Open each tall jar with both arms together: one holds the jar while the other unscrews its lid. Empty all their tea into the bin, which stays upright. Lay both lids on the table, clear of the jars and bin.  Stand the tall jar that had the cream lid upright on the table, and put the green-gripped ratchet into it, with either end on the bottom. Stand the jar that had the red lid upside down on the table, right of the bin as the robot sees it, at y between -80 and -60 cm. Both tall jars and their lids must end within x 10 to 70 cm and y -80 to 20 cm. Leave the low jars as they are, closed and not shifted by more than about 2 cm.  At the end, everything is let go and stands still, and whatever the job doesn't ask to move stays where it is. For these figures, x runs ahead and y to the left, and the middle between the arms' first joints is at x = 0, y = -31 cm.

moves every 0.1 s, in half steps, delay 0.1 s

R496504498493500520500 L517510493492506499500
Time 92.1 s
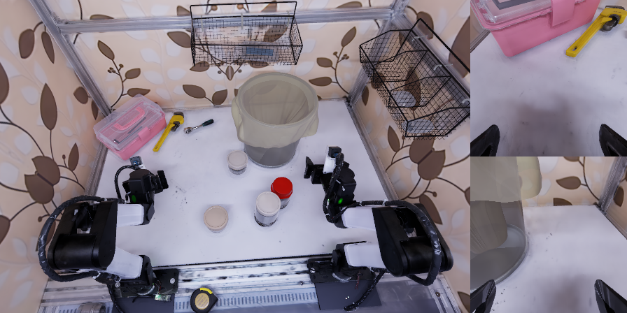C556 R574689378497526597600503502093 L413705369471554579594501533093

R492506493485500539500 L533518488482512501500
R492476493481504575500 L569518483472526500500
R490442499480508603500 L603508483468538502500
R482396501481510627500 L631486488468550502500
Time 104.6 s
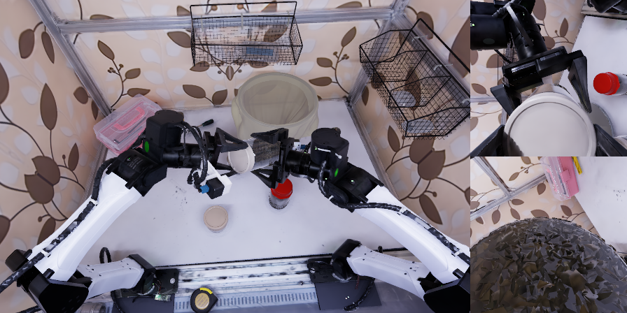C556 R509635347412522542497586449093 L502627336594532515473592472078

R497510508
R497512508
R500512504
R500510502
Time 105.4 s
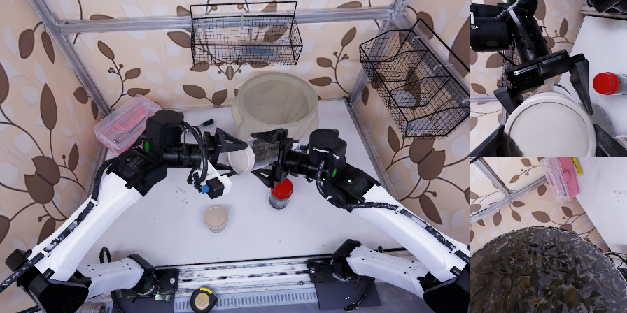C556 R509637348412522543496585448093 L502628336593532515473592472078

R500500500500500500460
R500504498498500498460
R500504498498498500460
R500504498498498500460
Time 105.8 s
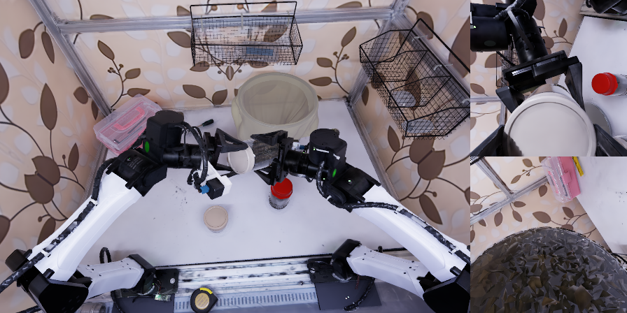C556 R509636348412521543495585448080 L502628336593533515472592472078

L502488504491496489490
L503478508481490481490
L503472508464482467490
L501468510451474456490
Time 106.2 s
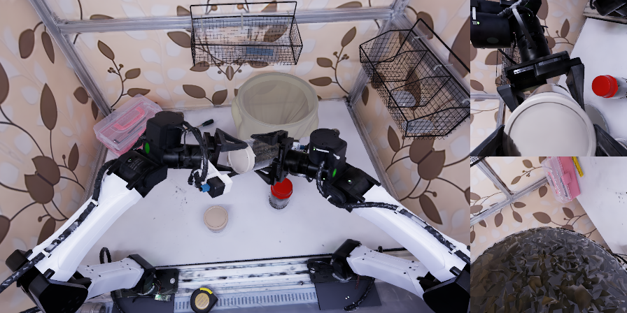C556 R509636348413521544495585448080 L502628337594529516478590463078

R498502496 L497468510444470450490
R498500496 L497466510438466445490
R500496496 L495464512438464445490
R500494496 L491464515436462445490
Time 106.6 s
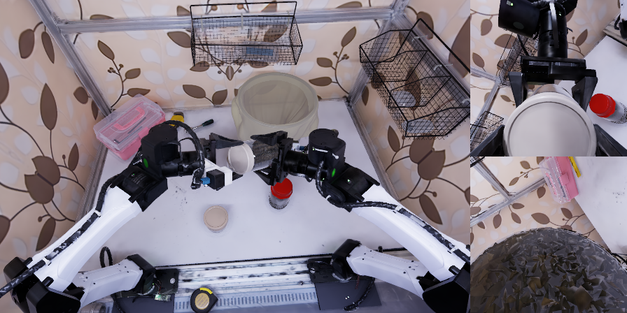C556 R509638348413523543496584446080 L502629337596515524504577436078

R500492498 L489468517436460445490
R500492498 L489470519434460443490
R500492498 L486474521434458443490
R500492500 L484476523434458443490
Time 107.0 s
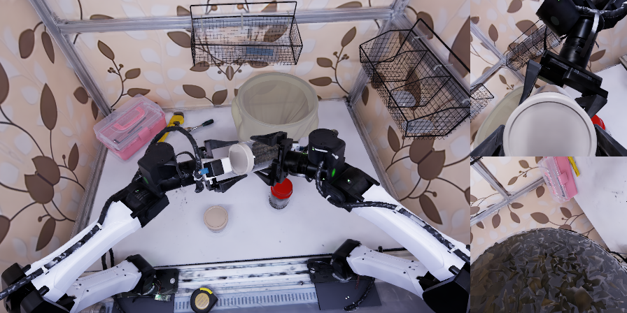C556 R509638348413523543496584446080 L502628337593504537530549418078

R500492500 L482480523434456445490
R500492500 L478482520434456445490
R500492498 L479486518434456447490
R500494500 L477490516436458447490
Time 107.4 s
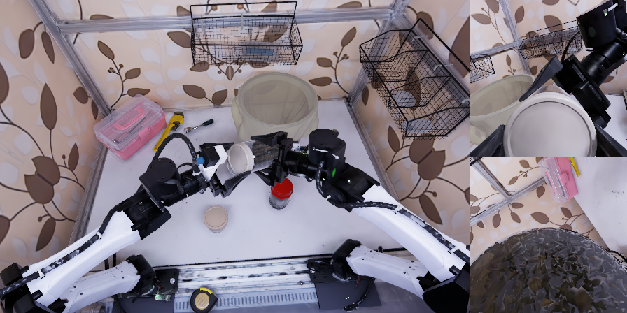C556 R509637348412522543496584447080 L501628337585499552552512415078

R500496500 L479494513443464456490
L479498507450468464490
L472496496467478480490
L465496485481486491490
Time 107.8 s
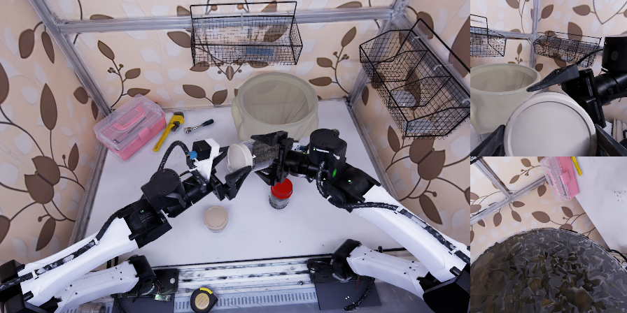C556 R509637347412522542496585447080 L500627336577498563562482424078

L454488477490492497490
L448484472494494502490
L458486477496496502490
L469490486498496504490
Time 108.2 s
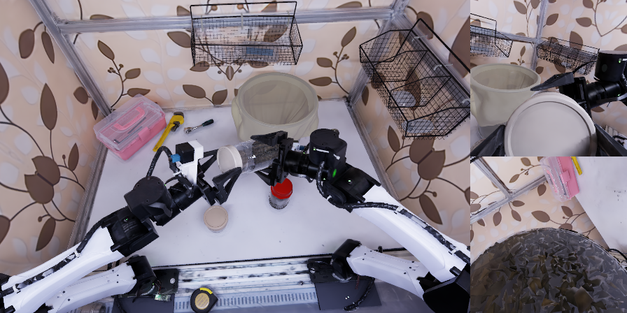C556 R509637347412522542496585447080 L492621330577494564562478424078

L484500497498496506490
L492504501498496506490
L496506506496494506490
L498506506496494506490
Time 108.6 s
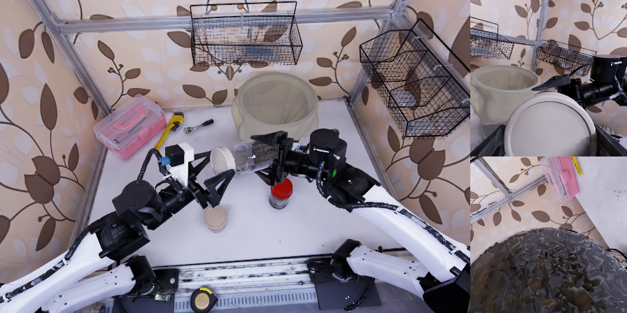C556 R509637347412522542496585447080 L491620329577494564562478424078

L498504506498494506490
L496502506498496504490
L496500506
L496502506
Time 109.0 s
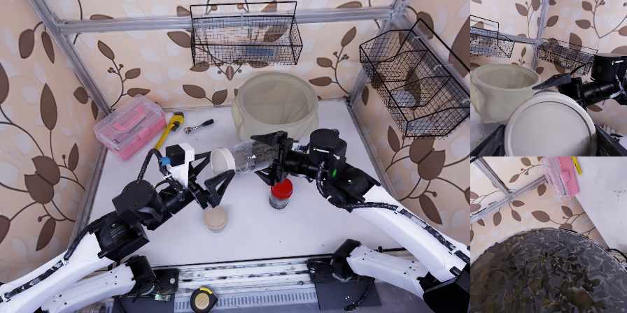C556 R509637347412522542496585447080 L491620329576495564562478425078

L498502502
hold
hold
hold
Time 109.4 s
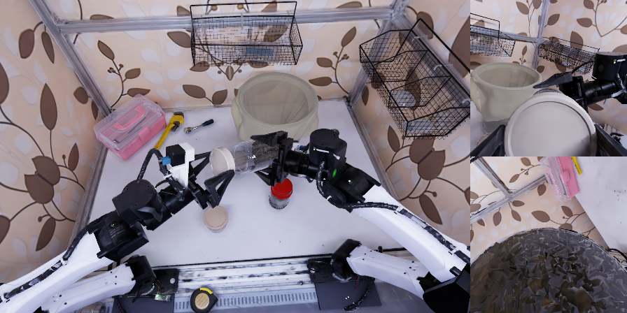C556 R509637347412522542496585447080 L490621329576496565563478425078

hold
R505496512502506494490 L492518503495498508490
R510490525505510490490 L481540507491496515490
R522470556511518487490 L455576513482490529490
R534442585517526487490 L433604517477484536490
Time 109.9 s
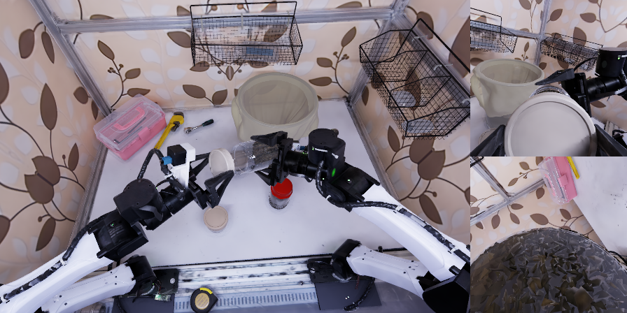C556 R509638349414526544498585447080 L488625331574503568566478428078

R554420616523536488490 L419630516471482544490
R567418631523544486490 L419656512466482550490
R576434638519546485490 L427684511458484555490
R582450640515546485490 L435700507454486557490
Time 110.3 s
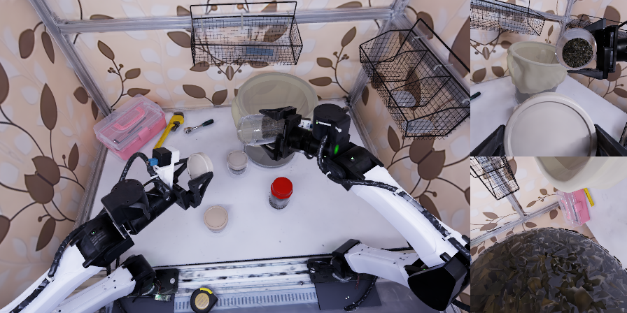C556 R517626369426524563493590457080 L473638334561522576579483442078

R590468641513546485490 L436702499450490554490
R596476639513546483490 L436694491450490551490
R603482634518542477490 L433686483448490548490
R607480630522540472490 L435684479446492546490
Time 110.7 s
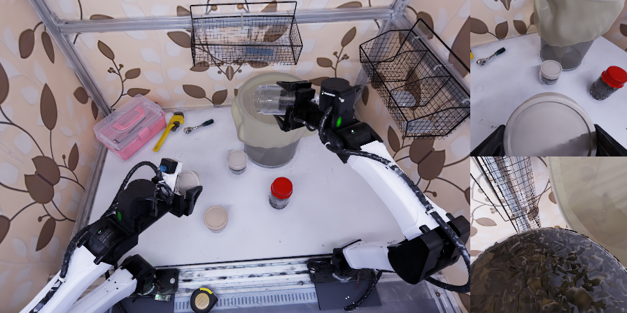C556 R531625391446527579491592462080 L463664336544552573588491453078

R598480615529528454490 L430680473443490544490
R585478602537518439490 L426676469439488540490
R557476574540502425490 L432664465441490534490
R536478551540490417490 L438652465446490528490
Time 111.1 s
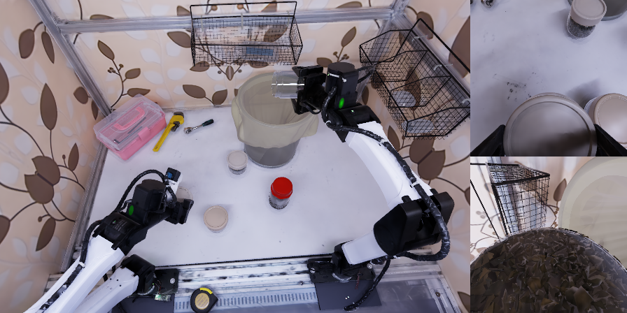C556 R544627408462530588511595472080 L451688335523578558593499464078

R516478529534482420490 L456634471460494519490
R505480516528480424490 L472618476471496510490
R501484510521482429490 L485594483484500505490
R497490508515482433490 L495572490494502500490
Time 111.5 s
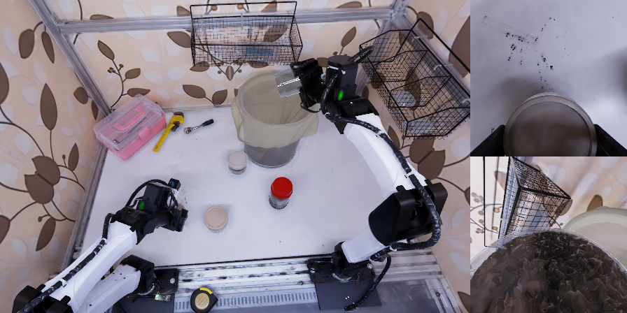C556 R545625411465531588547588488080 L444707331512590541595501469078

R495494508513482435490 L501552490496502498490
R489498507511480435490 L499542484494502500490
R488498505515478429490 L499530484494502500490
R486498505518476425490 L499524484494502500490
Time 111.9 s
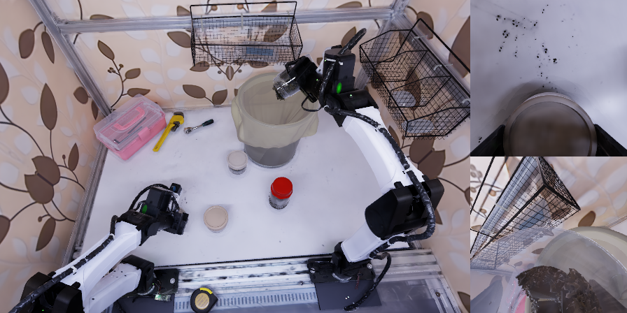C556 R543623412466535587572570500080 L444712331512590541595501469078

R480496503527470412490 L499522482494502500490
R474494502533464400490 L497524480492502499490
R466496498538458386490 L497524480492502499490
R462496495543454379490 L498524478492502499490
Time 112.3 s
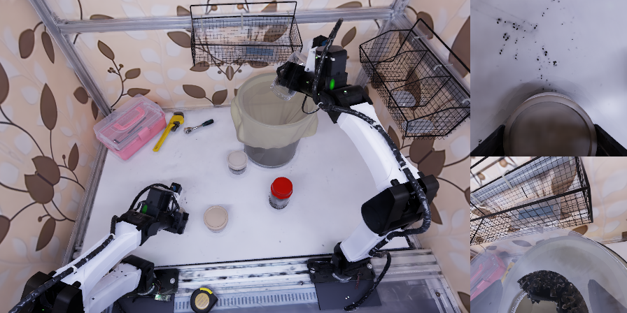C556 R538623412467538587592531522080 L444712331512590541595501469078

R463496489545452375490 L497520482492502499490
R465496487547450375490 L499512490
R467494486547452377490 L500504496498500500516
R469496484545452381490 L500502496500500500516
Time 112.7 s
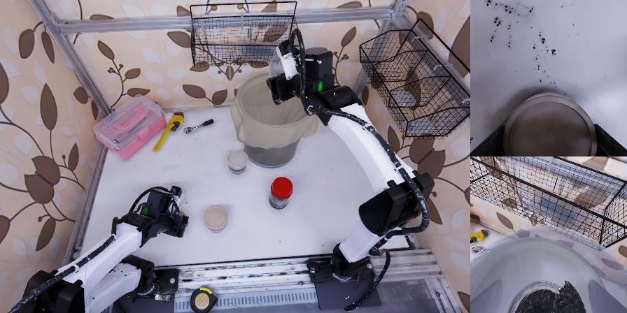C556 R529623409466538586583469546080 L444714329513591538595500468078

R471496482537460398490 L500500498500500500515
R475496482532466418490
R489496489515484463490
R500496496500500500490
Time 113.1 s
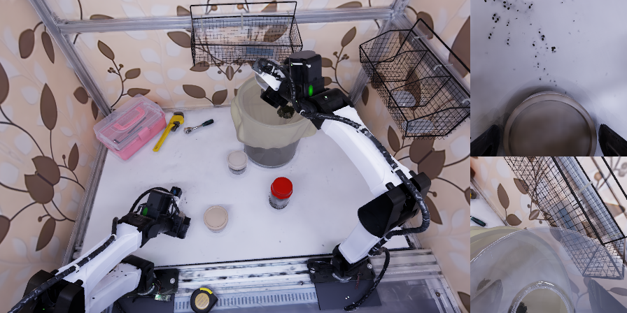C556 R523623406465538586552432552080 L444715329513592538595500468092

R518496505481520547490
R527496512466536582490
R537496519458544603490
R546496525454548613490
